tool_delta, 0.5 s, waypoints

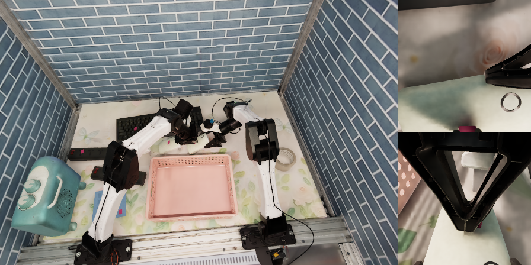R 15 855 543, -83 50 -26, -30 0 95, 65. L -31 839 529, 43 90 11, 89 -44 9, 11. Camera 904, -1 82 57, 100 1 0

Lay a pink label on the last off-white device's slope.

R500500500500500500493 L500499511500500500496
